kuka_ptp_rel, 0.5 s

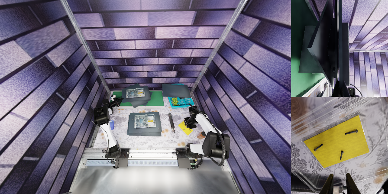R joints -8 79 51 -62 0 69, 210 -335 83, 0 0 -100, -98 -21 0, 21. L joints 20 129 66 59 70 -88, 506 321 135, 63 -77 -2, 2 0 100, 3. Camera -99 47 920, 63 1 -78, 0 -100 -2

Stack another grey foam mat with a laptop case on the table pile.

R: GRIP(21.5)
L: PTP_REL {A1 0.09, A2 -5.08, A3 1.05, A4 -6.23, A5 -0.02, A6 0.06}
L: GRIP(0.0)
